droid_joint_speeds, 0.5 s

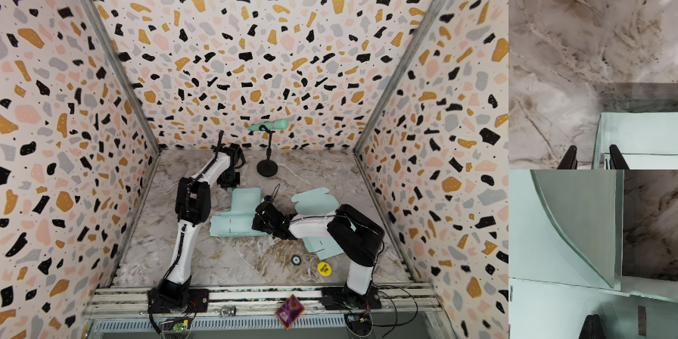R joints 51 108 53 4 6 54, 294 27 16, 49 42 -77, 3 -89 -46, 0. L joints -20 139 125 -76 -3 -21, 446 154 55, 3 3 -100, 3 -100 -3, 23. Camera -129 63 868, 65 -3 -76, -2 -100 2

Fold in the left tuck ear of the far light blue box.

[0.00, 0.00, 0.00, 0.00, 0.00, 0.00, 1.00, 0.00, -0.01, -0.02, 0.01, 0.00, 0.00, 0.74]
